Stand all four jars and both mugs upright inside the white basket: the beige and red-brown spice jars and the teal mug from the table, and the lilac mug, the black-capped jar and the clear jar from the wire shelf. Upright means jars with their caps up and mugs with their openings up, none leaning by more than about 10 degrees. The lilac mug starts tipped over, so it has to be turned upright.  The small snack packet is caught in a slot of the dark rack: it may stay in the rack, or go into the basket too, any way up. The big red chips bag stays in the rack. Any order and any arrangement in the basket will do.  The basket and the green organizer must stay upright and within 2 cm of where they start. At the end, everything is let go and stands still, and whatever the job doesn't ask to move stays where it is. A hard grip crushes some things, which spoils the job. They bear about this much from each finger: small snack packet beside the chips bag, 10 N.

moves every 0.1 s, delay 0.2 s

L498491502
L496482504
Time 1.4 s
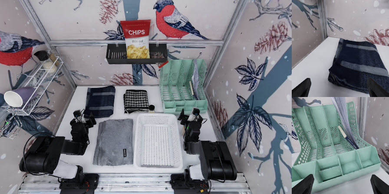C551 R568684378521512597597510478087 L395693374471518594595498530087

L492463508
L489447513503499501500
L488442515
L488446514497500501500
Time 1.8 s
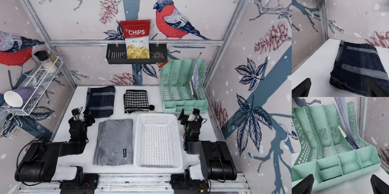C551 R568684378521512597597510478087 L392679377469513594595496531087

L487451514494501501500
L487452514493501502500
L487452516492501502500
L487451517493501501500
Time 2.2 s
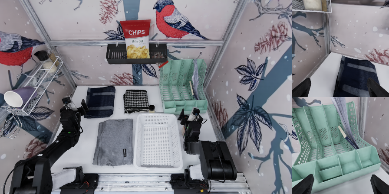C551 R568684378521512597597510478087 L387659382468511594594495533087

L485449519494500501500
L484453522493500501500
L482459525492500501500
L480460526492501500500
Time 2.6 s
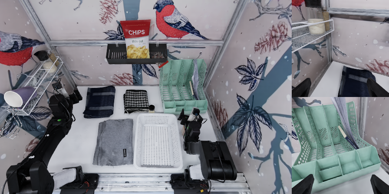C551 R568684378521512597597510478087 L383641388466511594594496534087

L476460527493501500500
L474459528494502500500
L474463527494503500500
L475468526494503500500
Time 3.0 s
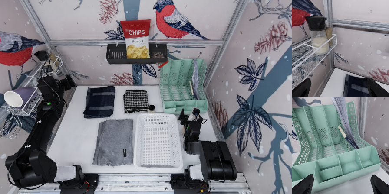C551 R568684378521512597597510478087 L373622400465514593593497536087

L475477523495503500500
L475483522496503501500
L472492518498503502500
L473496516500503502500
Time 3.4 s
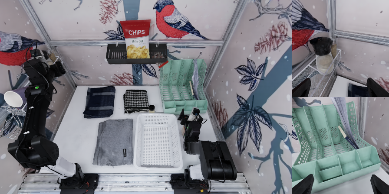C551 R568684378521512597597510478087 L365613407465516592593497536087

L477497512501503502500
L481496509503503503500
L485495507504503504500
L487493505505502504500
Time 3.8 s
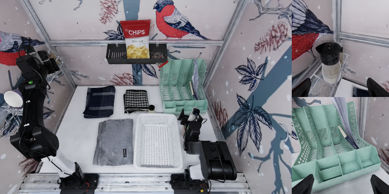C551 R568684378521512597597510478087 L356614411466517592594498535087

L488492506506502504500
L489495506506501504500
L489497506505501504500
L491498505504501504500
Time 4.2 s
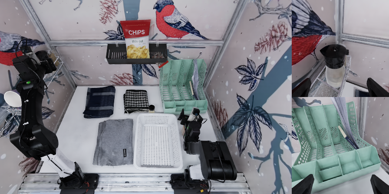C551 R568684378521512597597510478087 L352613412466514593594498535087

L491500505504501503500
L490501505504501503500
L491501505503501503500
L493500504503501503500
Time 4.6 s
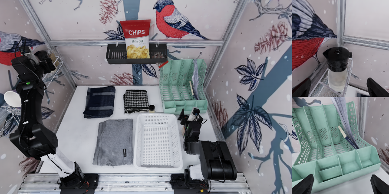C551 R568684378521512597597510478087 L351614412466511593594498534087

L496499503502501503500
L497499503502501502500
L497498502502501502500
L497498502
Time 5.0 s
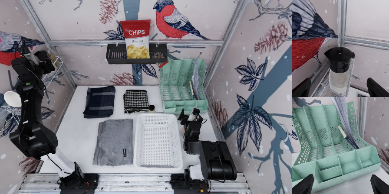C551 R568684378521512597597510478087 L350614413466510593594498534087

L497500502
L498501502
L499502502
hold
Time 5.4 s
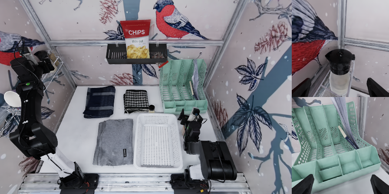C551 R568684378521512597597510478087 L349613413466508594594499534087

hold
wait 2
R500491500 L498503508
R500482500 L495507516
R500469500496499500500 L491508529
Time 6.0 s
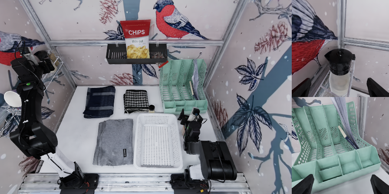C551 R568685377521514597597509478087 L348615414467508594594499533087

R500459501493498500500 L489503537
R499469501490498500500 L492495532
R499490495481497501500 L496492522
R499511491471496501500 L499492514
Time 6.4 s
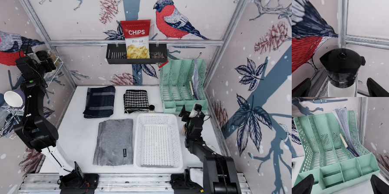C551 R567668378519510598597510480087 L343619425467508594594499533087

R498515484467494501494 L502491508
R497510479468493500494 L503495504
R495514474468492500492 L505499501498500499494
R494519471467492501495 L505499501498500499494
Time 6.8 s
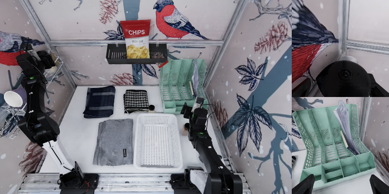C551 R567667377515536592598505482081 L342618428467506594594499533086

R494519468467492501493 L505498501499499500488
R494516466468492501495 L505497501499500500488
R494516465468492501492 L505498501499500500488
R493518463467492501495 L504498501500500500488
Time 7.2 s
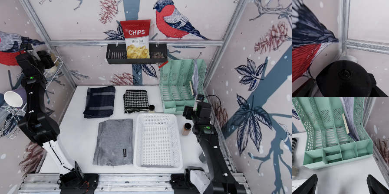C551 R566668371510557581599502487073 L342618428467507594594500534072

R494521463468492501495 L502497500500499500488
R494522462468492501500 L500496499501499500488
R495526463469492501500 L500488496502499501488
R495527464469492502500 L499480494504499502488
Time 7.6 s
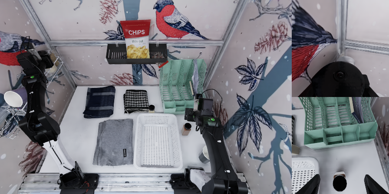C551 R565672363505578562600500493066 L344617429467508594594500533055

R495525468473493502500 L500470491506500503488
R496520473478494502500 L501462490508500504494
R496512479485495501500 L501460490510500504494
R497505486491497501500 L503454489512500505494
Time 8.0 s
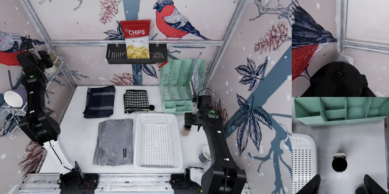C551 R564680356501592538600499499066 L344617428466510594594500534054

R498500491495498501500 L503450488513500506504
R498498495497498501500 L504446488514500506500
R499498496 L504443487515501506500
R499498497 L504445488515501506500
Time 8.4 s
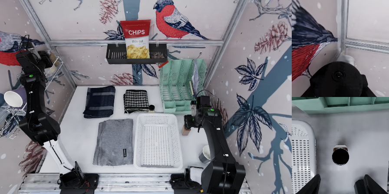C551 R564682353500595532600500501066 L344615427465510593594500535054

R499498496 L505448488515501506500
R499498497 L505453490514502505500
R499499498 L505453489514502505500
L505450489514502506500
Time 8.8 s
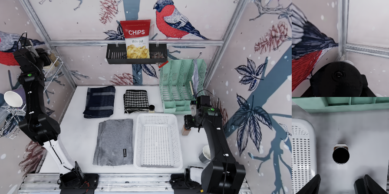C551 R564681352499595531600500502066 L344612427465508593594501535054

L505450489514502506500
L505451489514502505500
L505455489513502505500
L505459490512502505500
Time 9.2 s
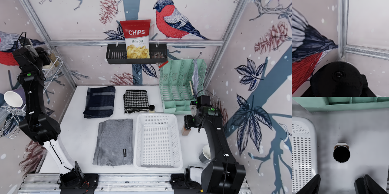C551 R563681352499595530600501503066 L344609426465506593594501535054

L505460490512502505500
L505460490512502504500
L504461491512502504500
L504462491512501504500
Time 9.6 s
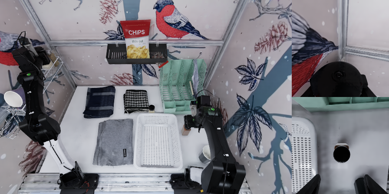C551 R563681352499595530600501503066 L344609426465505594594501535054

L504467492510501504500
L502476493508500503500
L501482493505499502500
L500486493504499501500
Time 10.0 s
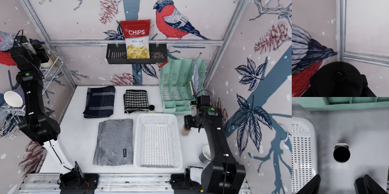C551 R563681352499595530600501503066 L345603426467497595595501533054

L500490493
L500493494
L499498497
L498504500
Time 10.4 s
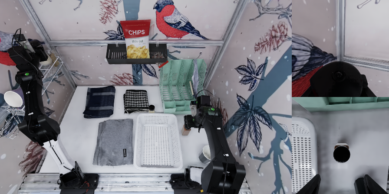C551 R563681352499595530600501503066 L346598424467493594595501533054

L497510503497499499500
L497512504497499499500
L497512504497499499500
L497512504497499499500
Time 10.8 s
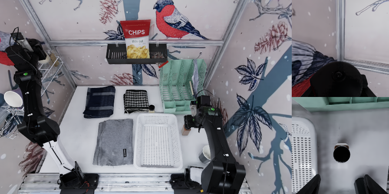C551 R563681352499595530600501503066 L346597423467492594594501533054

L497510504497499499500
L498508503
L498508503
L499507503
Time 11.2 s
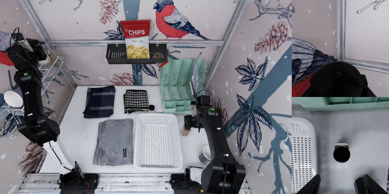C551 R563681352499595530600501503066 L345598424467493594594501533054

L499506503
L500505503
L500504503
L500503503
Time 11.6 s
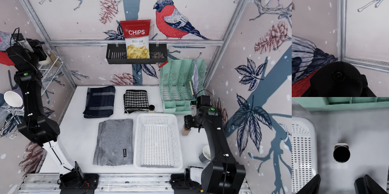C551 R563681352499595530600501503066 L345598423466494594594500534054

L500502503
L500502503
L500502502
hold
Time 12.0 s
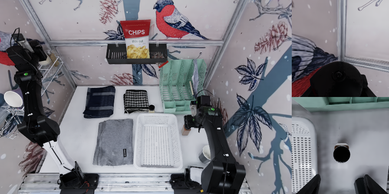C551 R563681352499595530600501503066 L345599424466495594594500534054

hold
hold
L501498500
hold
hold
L501498500
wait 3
R500508503 L509496497
R500516506 L517494493500501500500
R499529509 L528492487499501500500
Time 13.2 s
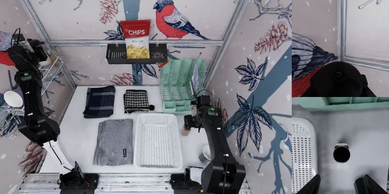C551 R563681352499595531600501503066 L345600424466495594594501534054

R498541510 L540488481499502500500
R498542510 L548477473
R499537512 L549471468502502501500
R499528511 L546474467
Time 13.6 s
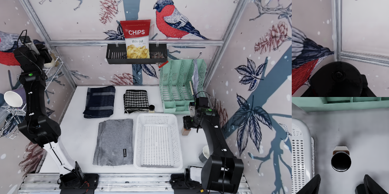C551 R564691355498596529600501503066 L354603424468500595595501532054

R499523510 L542481468501500501500
R498515505 L539492471
R498510502 L538497474499499500500
R498507498500501500494 L538501475499499499500
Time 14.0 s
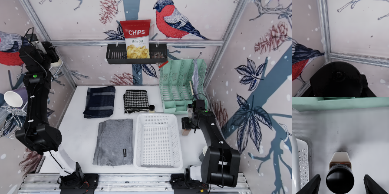C551 R564698359499595531600501502066 L371597416471499596596501529054

R498507496499501500494 L538500474500499499500
R498508494498500500488 L537499473
R498508494498500500488 L536498472502499500500
R498506495498500500488 L535498472503499500500
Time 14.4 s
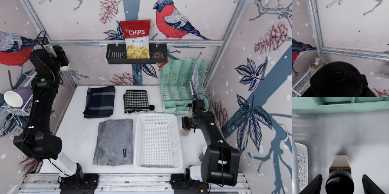C551 R564698360499595532600501502057 L383601412473503596596502527054

R499503497499500500488 L534500473503498500500
R500498499500500500488 L533502473503498500500
R500494499500500500488 L532505475503498500500
R500481499500500500494 L530508475503497500500
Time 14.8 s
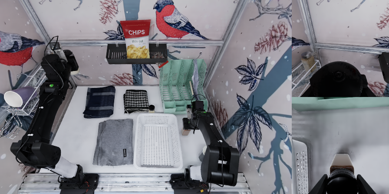C551 R563699358498595531600501502043 L399604406475503597597503525054

R501468499500500500494 L528509476504497499500
R501454500501500500494 L525508477504497499500
R502445502502500499504 L521507479504497499500
R501448500 L515503480504497499500
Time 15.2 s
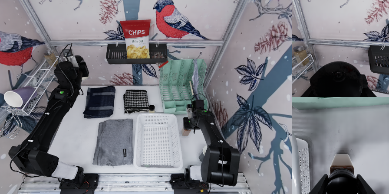C551 R563694358498596529600501502043 L410610402477504597597503523054

R502449495 L517505480504497499500
R502451492 L520508479504497498500
R502462491 L515506482504497499500
R497466492 L517509481503498498500
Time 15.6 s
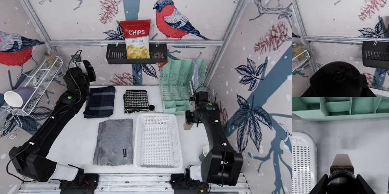C551 R564679360499595532600501502043 L418613398476503597597503524054

R492470492497500500500 L519510480503497498500
R483469494 L523513478503497498500
R477467497 L529515477502499498500
R481476496 L527517478502498498500
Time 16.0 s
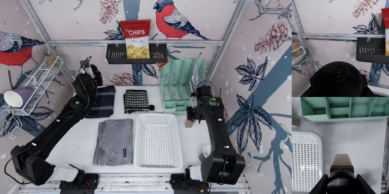C551 R561669359499595531600501503043 L428618395477502597597503523054

R489483496 L524517478502497498500
R498491495498503500500 L524517479502497497500
R502493497 L525519480501497497500
R502493499 L526521482501497497500
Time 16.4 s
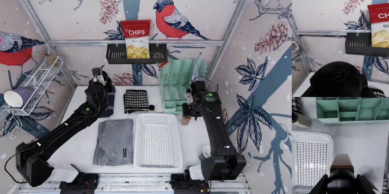C551 R555664358498595530600501504043 L440624389479501598598503521054

R502492501 L527527484499497498500
R502492501 L529533486498498499500
R502492502 L530535486497498500500
R502493501 L530535485497498500500
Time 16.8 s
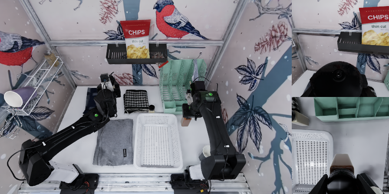C551 R555664358498596529600502503043 L451627384479499598598499521054

R502496501 L530533485497498499500
L530533484498498499500
L529533484497498500500
L529534484497499500500
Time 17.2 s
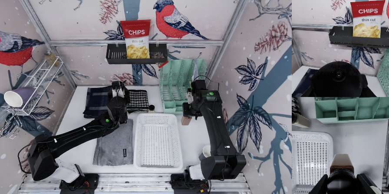C551 R555662358498595530600501503043 L463634379481500598598498519054

L529534485497499500500
L530532485497499500500
L530531485497499500500
L531528485
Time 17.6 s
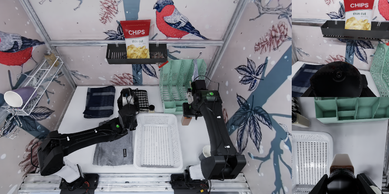C551 R555663358498595530600501502043 L474642374482501598598497518054

L530525485
L529525485499498499500
L528527485498498499500
L527530486
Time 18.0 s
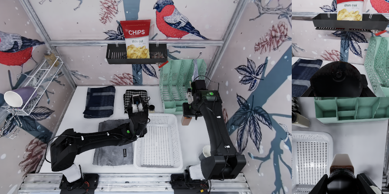C551 R555663358498595530600501502043 L486650370484502599599497516054

L526532486498499501500
L524537486497499503500
L522540486497499503500
L519541488497499503500
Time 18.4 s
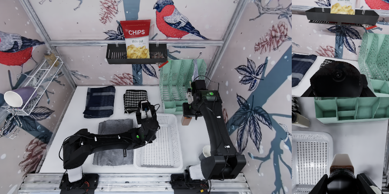C551 R555663358498595530600501502043 L497657366485503599599494515054

L516544488497498505500
L508548491497498506500
L503551493497498507500
L497552494497498508500
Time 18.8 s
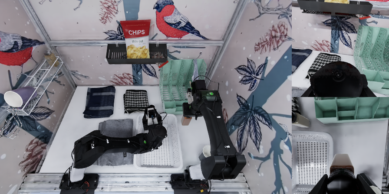C551 R555663358498595530600501502043 L505668362487505599599493513054

L493549494498497507500
L491544494498497507500
L490540494498497507500
L490534494498498507500
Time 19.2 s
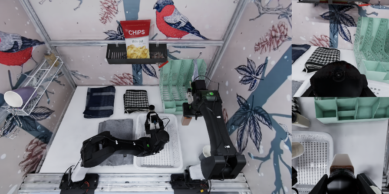C551 R555663358498595530600501502043 L507681362487506599599495513054

L490532494498498507500
L490530494498498508500
L490529494498498508500
L489526494498497508500
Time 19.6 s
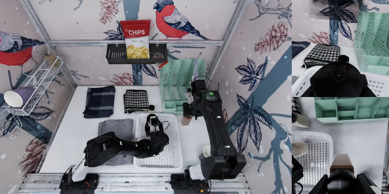C551 R555663358498595530600501502043 L507685362487506599599494513054

L489525494498497508500
L489525495498497508500
L489526495498498508500
L489526495498498508500
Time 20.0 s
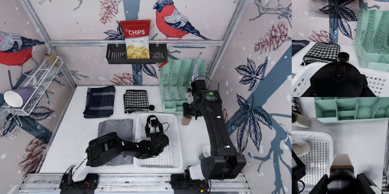C551 R555663358498595530600501502043 L507688362488506599599494513054

L488524494498498509500
L489521495498498509500
L489519495498497509500
L489518495497498509500
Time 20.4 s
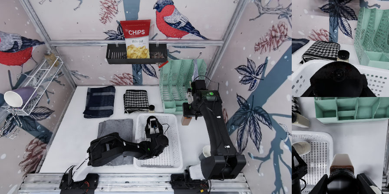C551 R555663358498595530600501502043 L507690362488506599599493513054

L489518495497497510500
L489518495497498510500
L489516495498498509500
L491513496498498508500
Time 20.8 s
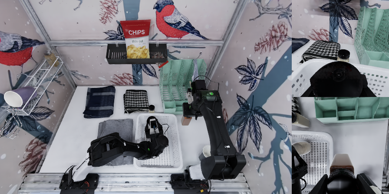C551 R555663358498595530600501502043 L506692361487506599599495513054

L495508498499498505500
L498503499499499503500
L499503500499500503500
L500503500499500503500
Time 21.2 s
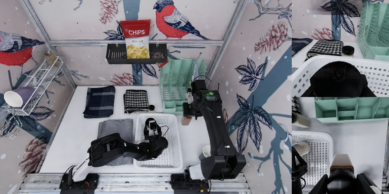C551 R555663358498595530600501502043 L504694360485506599599498515054

L500503500499501503500
L500503500499501503500
L500503500
L500503500
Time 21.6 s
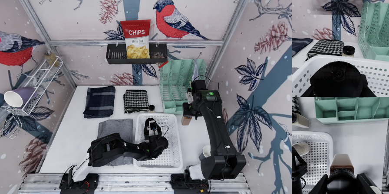C551 R555663358498595530600501502043 L504694360485506599599499515054

L500502500
L500502500
L500502500
L500502500
L500502500500500501521
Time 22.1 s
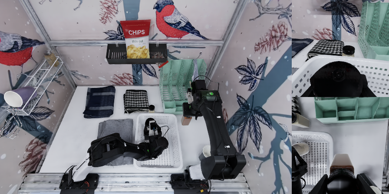C551 R555663358498595530600501502043 L504694360485506599599500515054

L500502500500500500521
L500501500500500499514
hold
hold
